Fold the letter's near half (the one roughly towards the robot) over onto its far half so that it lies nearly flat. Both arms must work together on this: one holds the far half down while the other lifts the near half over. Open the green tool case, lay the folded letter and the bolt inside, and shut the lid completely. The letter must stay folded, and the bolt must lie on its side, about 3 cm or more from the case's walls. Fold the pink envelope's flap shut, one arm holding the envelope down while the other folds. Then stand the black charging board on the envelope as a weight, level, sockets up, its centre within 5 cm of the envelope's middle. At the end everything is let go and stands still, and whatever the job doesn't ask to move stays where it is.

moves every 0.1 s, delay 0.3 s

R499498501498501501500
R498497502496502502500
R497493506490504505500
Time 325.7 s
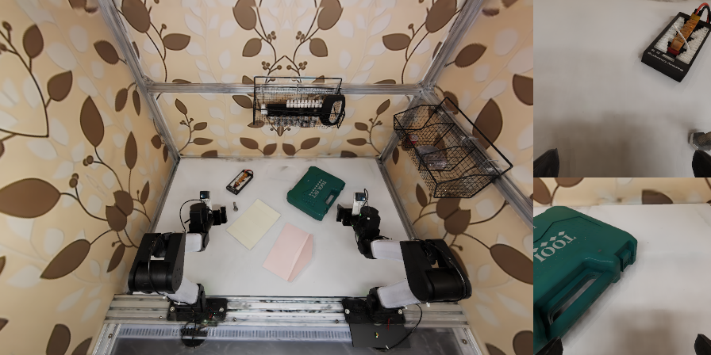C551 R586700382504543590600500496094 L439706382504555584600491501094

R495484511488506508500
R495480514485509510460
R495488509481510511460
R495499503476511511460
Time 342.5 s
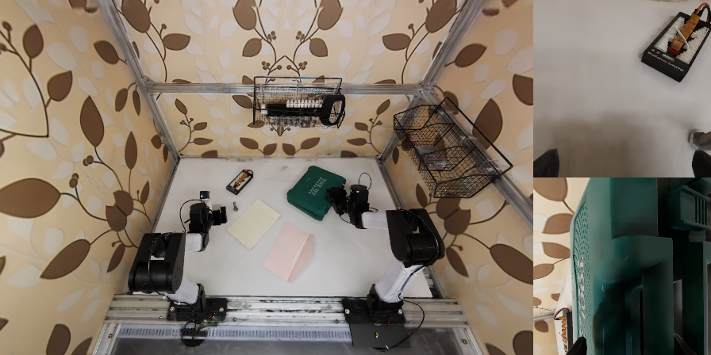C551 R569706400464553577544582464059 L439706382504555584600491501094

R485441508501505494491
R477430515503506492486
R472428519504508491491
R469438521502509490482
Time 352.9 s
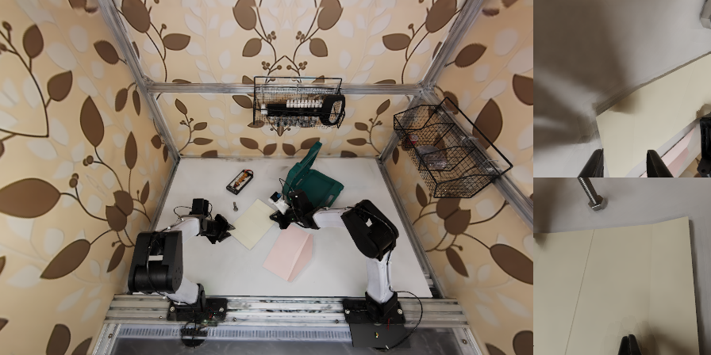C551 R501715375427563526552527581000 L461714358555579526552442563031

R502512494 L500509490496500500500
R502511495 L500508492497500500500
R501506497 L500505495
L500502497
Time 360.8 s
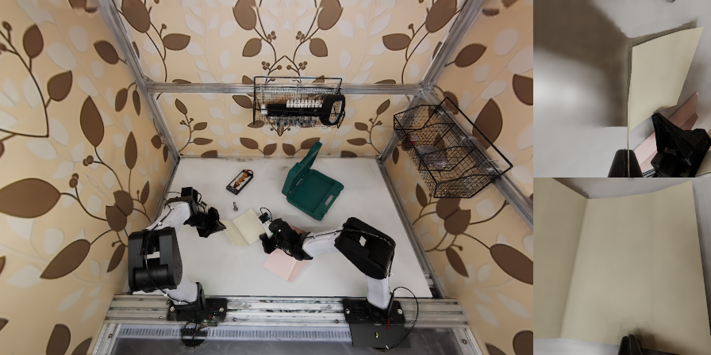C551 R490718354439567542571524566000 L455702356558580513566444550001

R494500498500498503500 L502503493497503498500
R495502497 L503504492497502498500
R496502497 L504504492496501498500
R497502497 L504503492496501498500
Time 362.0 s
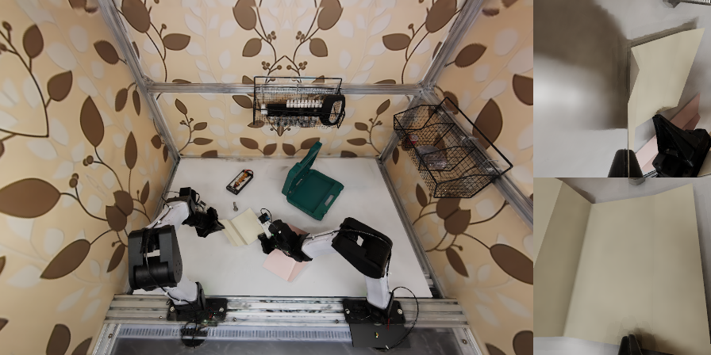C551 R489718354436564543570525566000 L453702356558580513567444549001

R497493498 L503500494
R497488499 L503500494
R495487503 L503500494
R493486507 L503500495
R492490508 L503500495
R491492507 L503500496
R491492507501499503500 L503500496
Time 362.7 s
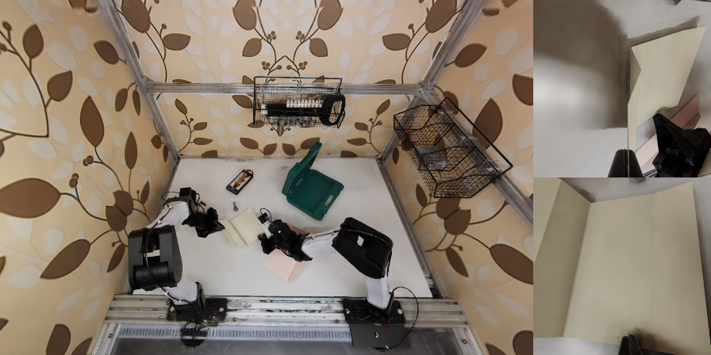C551 R489718354437565542570525566000 L454702356558580512567444549001

R491495507502499503500 L503500496
R491498508502499503500 L503500496
R491499507502499503500 L502500496
R492500507502499503500 L502500496
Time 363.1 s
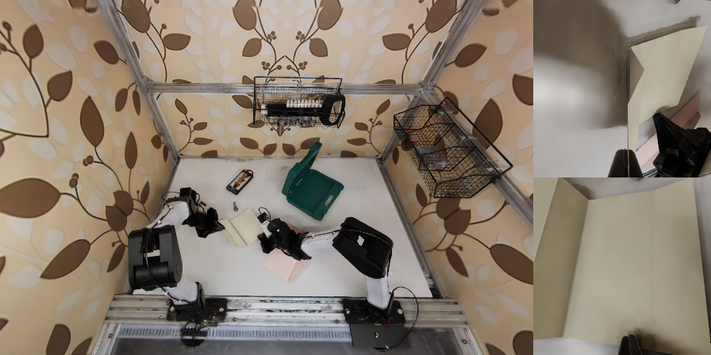C551 R488718354437566541571525566000 L454702356559580512567444549001

R494502506 L502500496
R495502506 L502500496
R497503505 L502500497
R499502503
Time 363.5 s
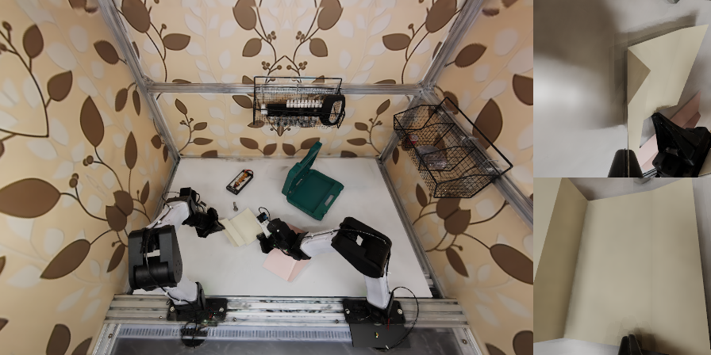C551 R487718354436564541569526567000 L454702356559580512567444549001

R500503503
R500504502
R500504502
R500504502
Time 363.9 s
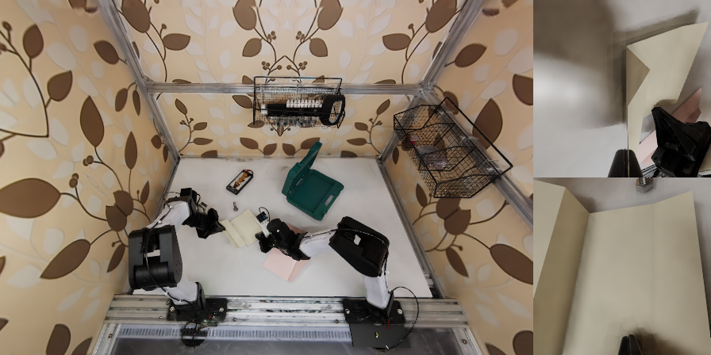C551 R486717355434562542569527567000 L455702355560580510567444549001

R500504502
R501504502 L499501501501499500533
R501504502 L499501501501499500533
R500502502 L496500506503499501522
R501502502 L489498519508498504500
R501502502 L489498521510498504500
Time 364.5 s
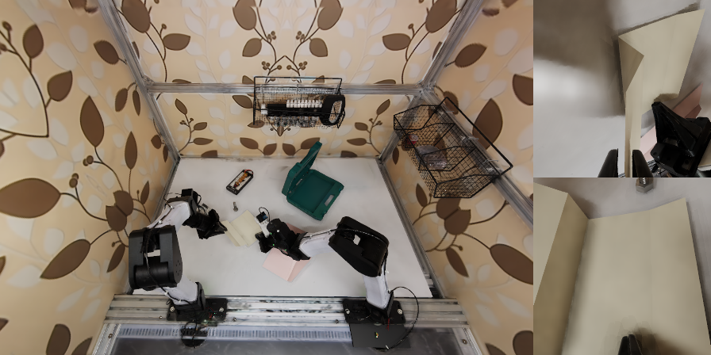C551 R486718355434562542569527567000 L456702352561579506566445551021

R501502502 L490498521510498504500
R501502502 L491497522509498504500
R501502502 L494496520508499504500
R501502502 L499491523505499503500
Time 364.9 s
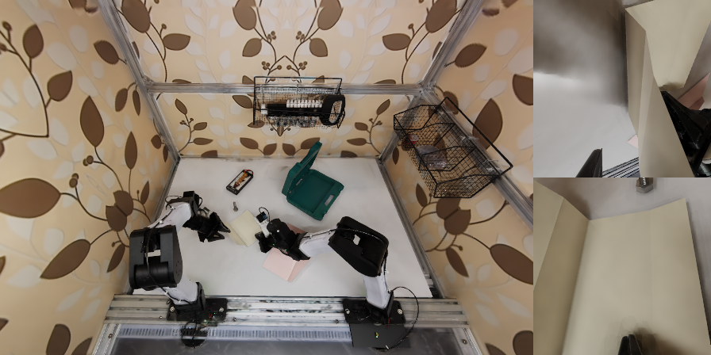C551 R486718355434562542569527567000 L457703350562578503565445553033

R501502502 L504488526503499502500
R501502502 L513485530501499501505
R501502502 L521485530499499501505
R501502502 L528490527497499501506
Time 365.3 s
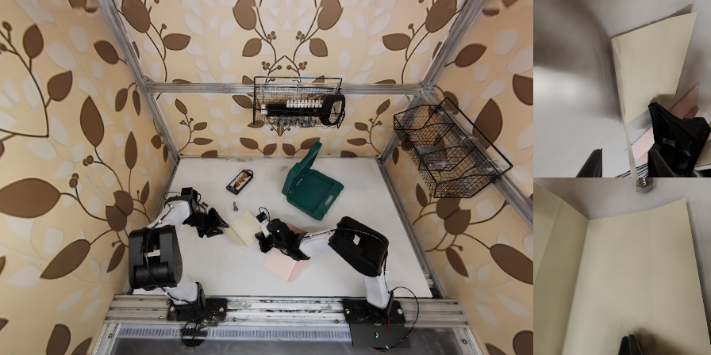C551 R486718355434562542569527567000 L456700356560579510566443549033

R501502502 L531495526497498501500
R501499502 L530502523496497501500
R501496502 L528507522497496501500
R506488498 L523511523499496501500
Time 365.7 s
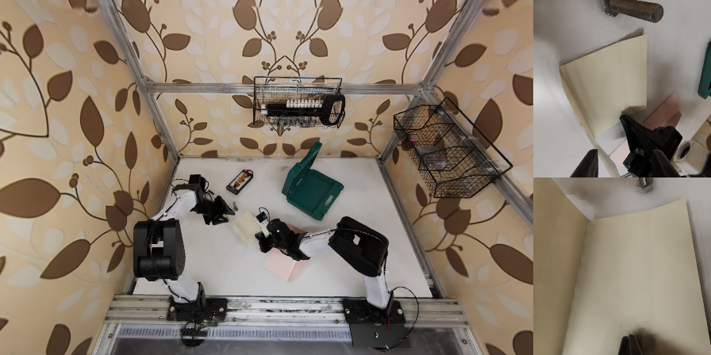C551 R486718355434562542569527567000 L462695366560579511568442546039

R510480494 L521513523500496501500
R520474485 L519515523501496501500
R527469478 L518516523502497500500
R519468484 L513512519502497500500
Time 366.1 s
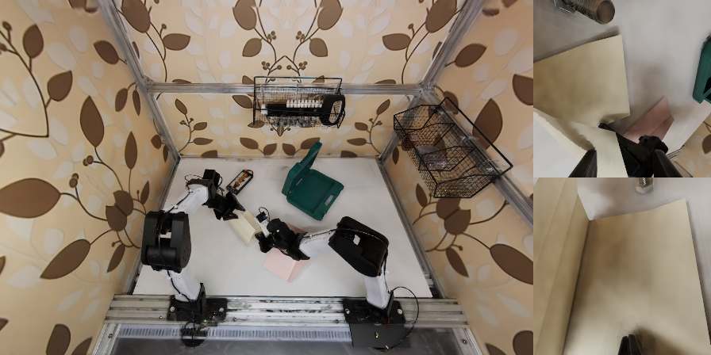C551 R486718355434563542569527567000 L471697370560580507568444548040

R510465492503500505500 L511513518503496501500
R501460498506500508500 L511514517503496501500
R496460501507500509500 L507514511503491501500
R491460505507500510500 L502515504502486501500
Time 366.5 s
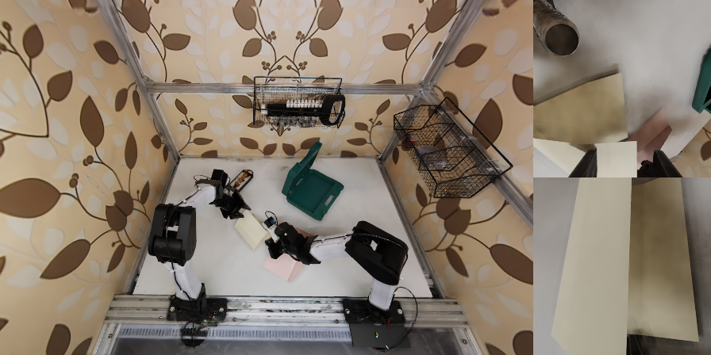C551 R497718347440571538571525566000 L476701374560580507567445550040

R485460509508500511500 L494512495501480502500
R483460510508500512500 L490501493503475502500
R483459510508500512500 L489491496507474502500
R483460510508500512500 L489489500508474502500
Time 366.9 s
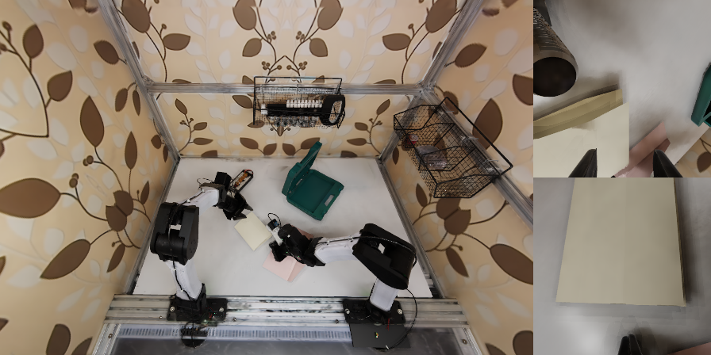C551 R501718345443573537572524565000 L478707374559580511564446555040

R484462510508500511500 L491493503506478501500
R486469509507500510500 L492496503505481501500
R489479508505500507500 L493498503504483501500
R492488505503500504500 L493497500504485501500
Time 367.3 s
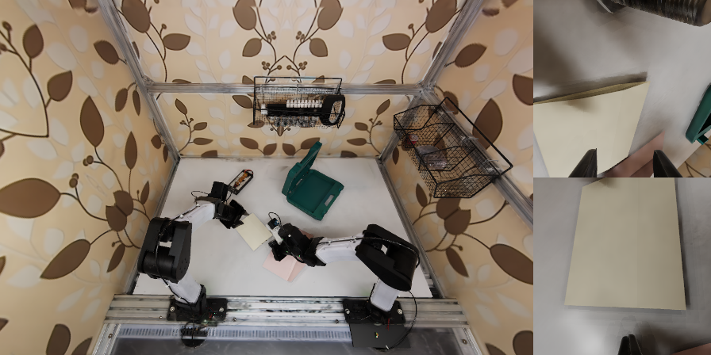C551 R500715345440570538571525566000 L474706369553582524552447567040

R496494503 L494496500504486501500
R498498501 L495496502504489501500
L496497502504489501500
L495498501504489501500
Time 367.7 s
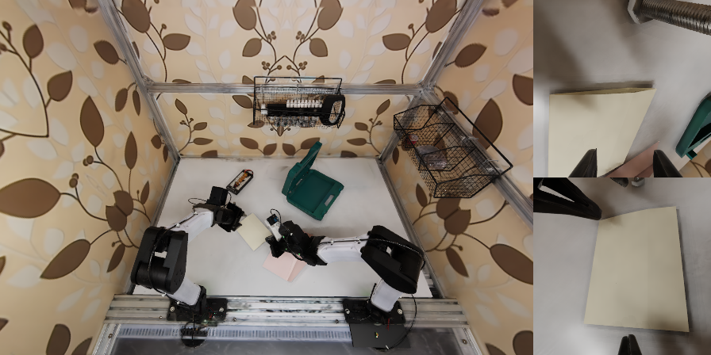C551 R497708347436564542569526567000 L472706368547582532542447573040

L496498500504491501500
L497497503504494500500
L499497505504496500500
L500498505504497500500
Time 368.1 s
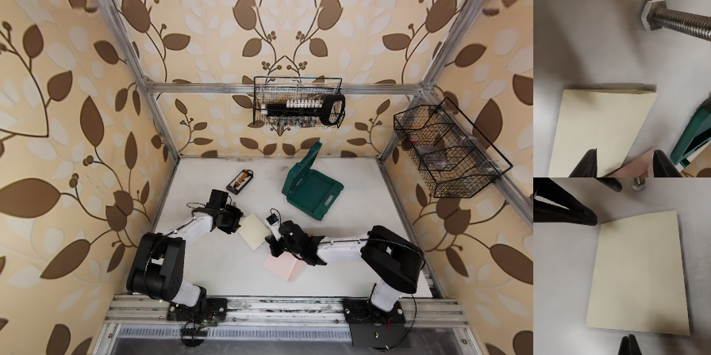C551 R496708347435564542569526567000 L471706366544582536536447577040

L500498504503497500500
L500499504503498500500
L500498503503498500500
L500498502
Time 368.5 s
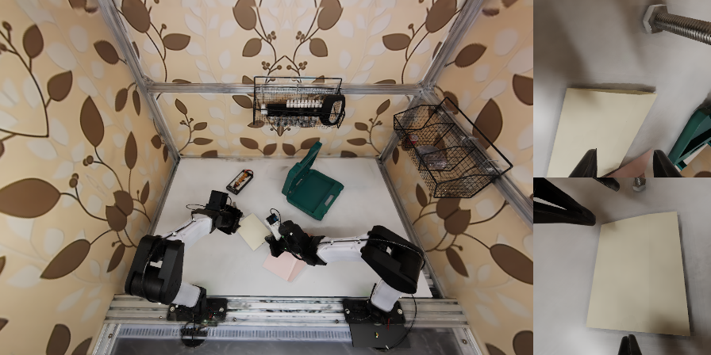C551 R496708347435564542569526567000 L470705367543582538534446577040

L500498501
hold
R501502500
hold
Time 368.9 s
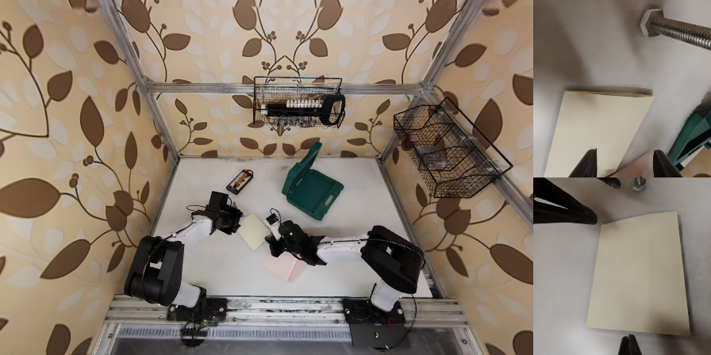C551 R496708347435564542569526567000 L470705367542581541533445577040

hold
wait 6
L501504497499500500460
L502507494499499500460
R501501502497499500500 L505515488500497500482
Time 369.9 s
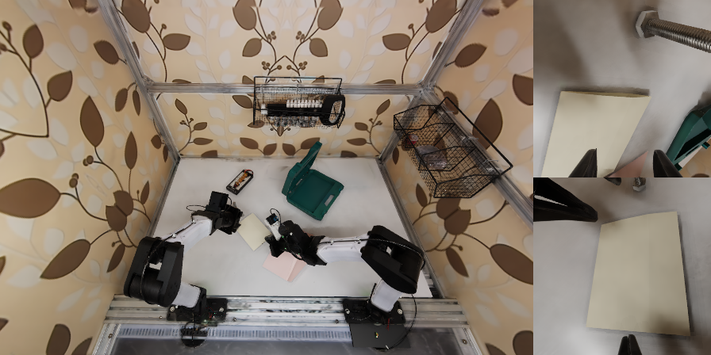C551 R496708347435564542569526567000 L470705368542581542532444576040

R501500505495499500500 L506520484501495500500
R501499510488497501524 L505522487502494500500
R501499514483495502524 L503521495503494499500
R502501515477493502517 L502516505504495499500
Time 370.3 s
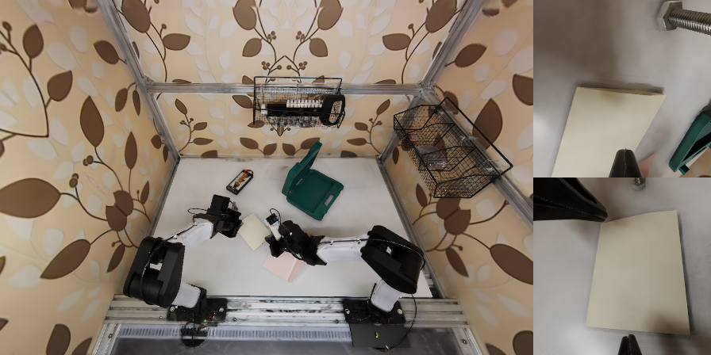C551 R496708348436564542569526567000 L471709363541582540533446578000

R503506510474491501500 L501514509504496499500
R503509504472490500500 L501511509503498499500
R504510500472490500500 L500508508503498500500
R504511494476490500500 L500505506
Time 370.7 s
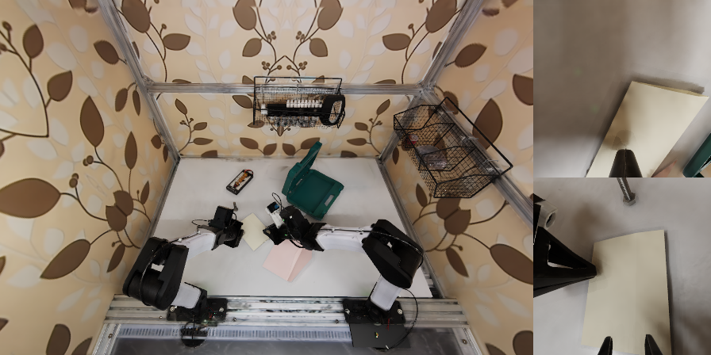C551 R496704357433566534568536563023 L472716359540582541530446579000

R504510492479491500500 L499505504
R503510490482491499500 L499505502
R502508493484492500500 L499505501
R502506495485492500500 L499505501
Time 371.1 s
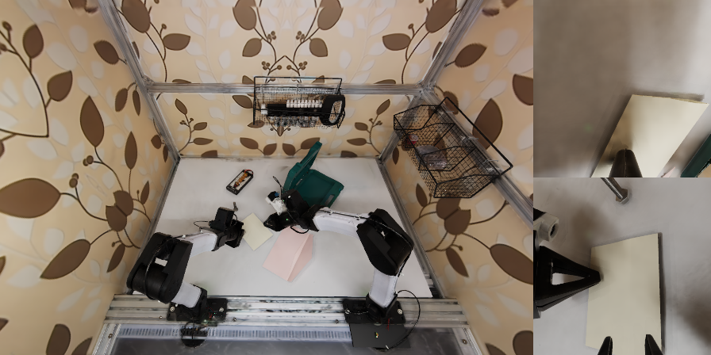C551 R497703362431570516565550557023 L473718360540581544528444578000

R503506494487493500500 L499505500
R503506495488494501500 L499505500
R504506494488494501500 L499505498
R503506494490495501500 L498505497
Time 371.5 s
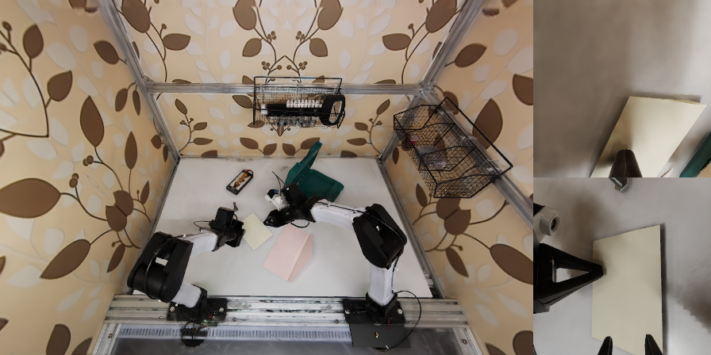C551 R497704364430572505563557553023 L473718361540580545528443577000

R502506493493495501500 L498504496
R501506491495496500500 L498504496497500501500
R501506491496496501500 L498504496497500501500
R500505493496497501500 L498504496497500501500
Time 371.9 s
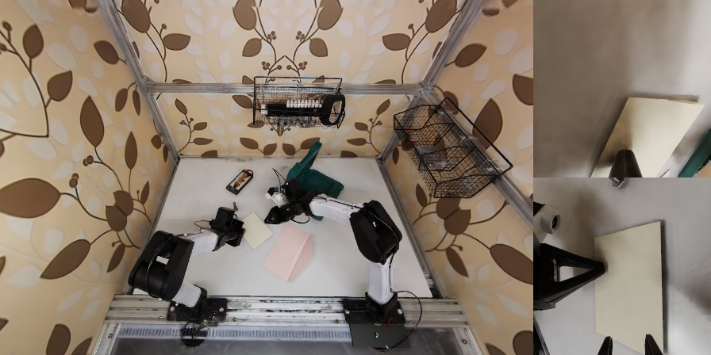C551 R498704365430572498561561550023 L473718362540579546528442577000

R500505493496497501500 L498504496
R500505494497497500500 L498504496
R500504496 L498504496
R500501499 L498504496
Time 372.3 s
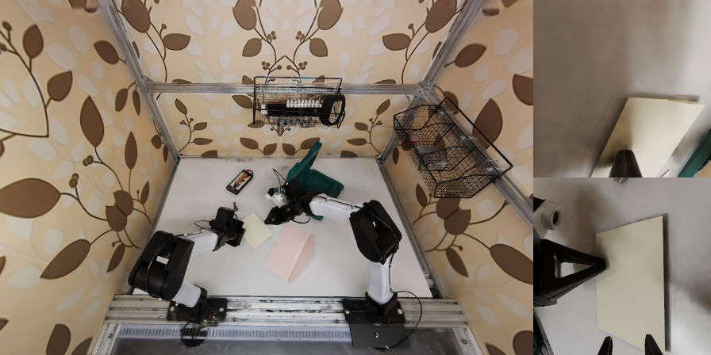C551 R498704364430571496561562549023 L473718362540579546528442577000

L498504496
R500498501 L498504496
L498504496
L498504496
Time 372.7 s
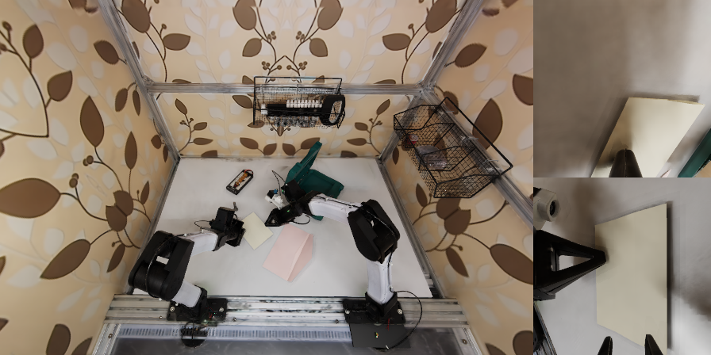C551 R498706363430571492560564549023 L473718362540579546528442577000

L498504496
R501503502 L498504496
R502507504 L498504496
R502515505 L498504496497500501500
R502520505 L498504496
R501521504 L498504496
R500515502 L498504496
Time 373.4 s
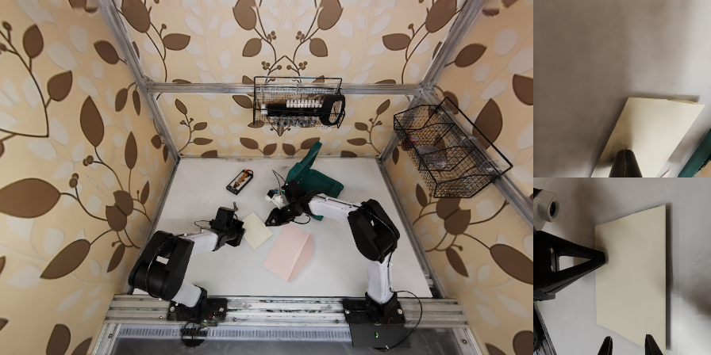C551 R498706363430571492560564549023 L473718362540579546528442577000

R500514500 L498504496
R501514498 L498504496
R502517497 L498504496
R502518496 L498504496
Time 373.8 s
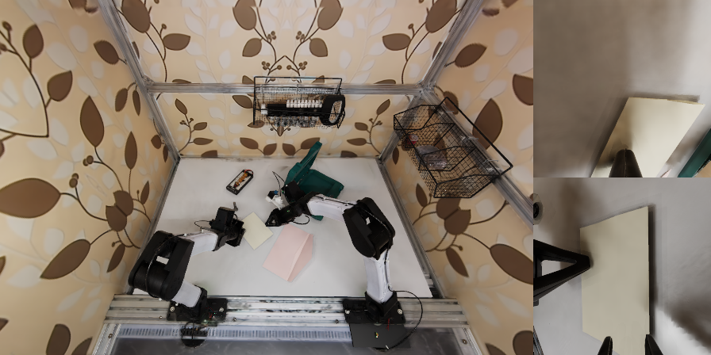C551 R498710365430571493560563549023 L473718362540579546528442577000

R502517496 L498504496
R502515497 L498504496
R502513497 L498504496497500501500
R502511497 L498504496497500501500
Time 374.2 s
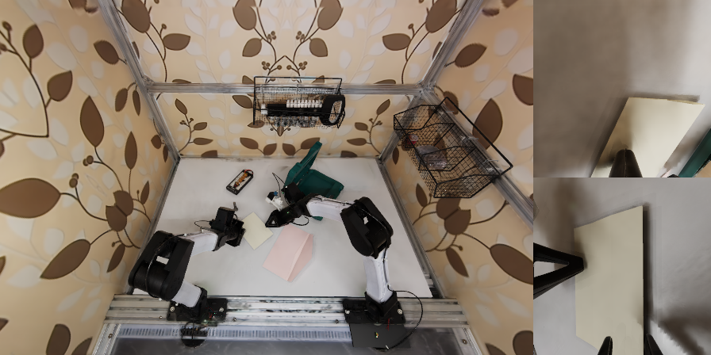C551 R498713365430571493560563549023 L473718362540579546528442577000

R502510496 L498504496
R503509495 L498504496
R503509495 L498504496
R503509495 L498504496
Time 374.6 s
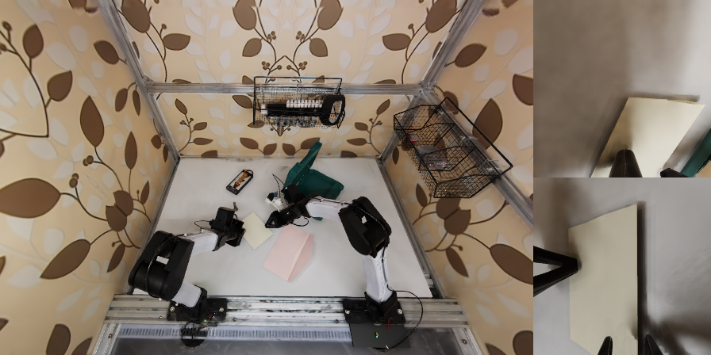C551 R498715366430571493559563550023 L473718362540579546528442577000

R503508496 L498504496
R502507496 L498504496
R501504498 L498504496
L498504496
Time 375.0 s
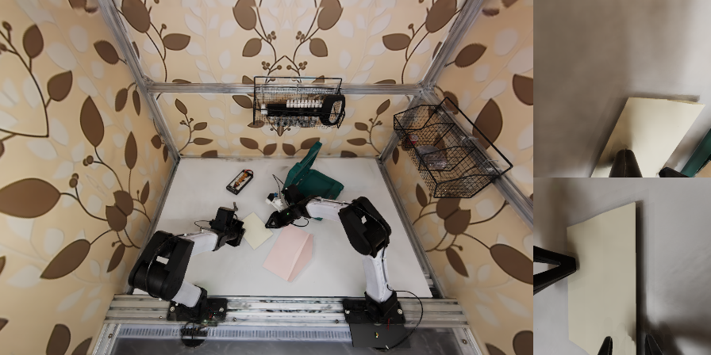C551 R498716365430571493559563550023 L473718362540579546528442577000

R500502499 L498504496
R500503499 L498504496
R501504499 L498504496
R501505499 L498504496
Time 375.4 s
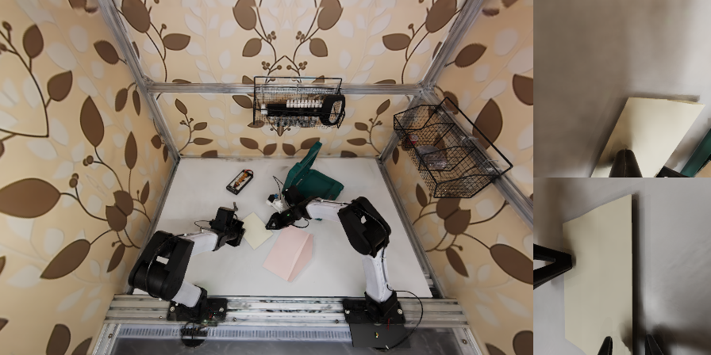C551 R499717365430571493559564549023 L473718362540579546528442577000

R501505499 L498504496
R501505499 L498504496
R502505499 L498504496
R502505499 L498504496
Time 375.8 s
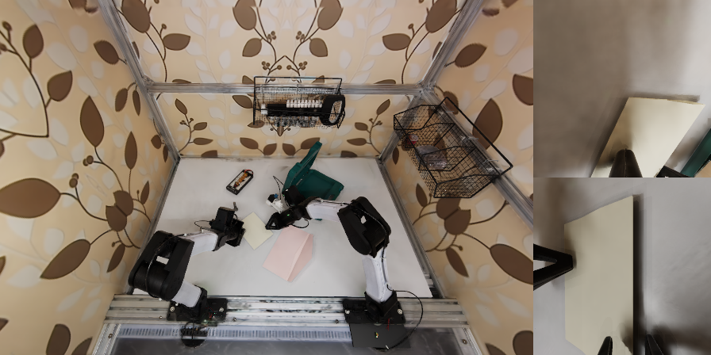C551 R498717365429570493559564550023 L473718362540579546528442577000

R502505498 L498504496
R502505498 L498504496
R502505499 L498504496
R502505499 L498504496
R502505498 L498504496
R502505499 L498504496
R502505499 L498504496
R502504498 L498504496
R501502498 L498504496
R500501497 L498504496
R499499496 L498504496
R497499494 L498504496497500501500
R495499493 L498504496
R492499491 L498504496
R489498488 L498504496
R489497486 L498504496
R490496486 L498504496
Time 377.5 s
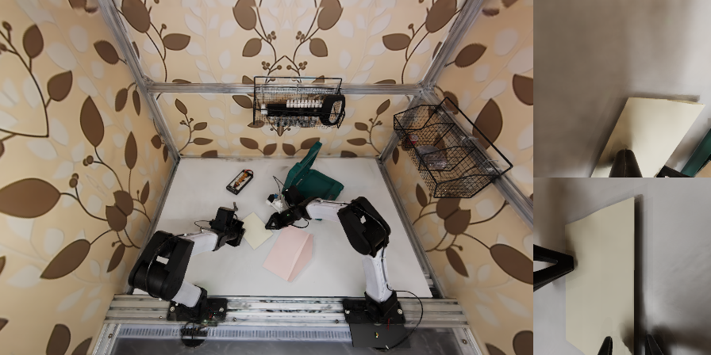C551 R498717365429570493558564550023 L473718362540579546528442577000

R491493487 L498504496
R492491487 L498504496
R494489488 L498504496
R495488489 L498504496
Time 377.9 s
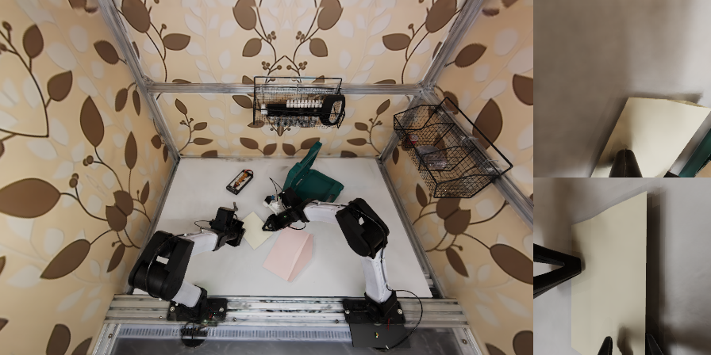C551 R495717363429570493558564551023 L473718362540579546528442577000

R497488491 L498504496
R498488492 L498504496
R499488493499500500476 L497501495
R499488493499500500476 L497498495
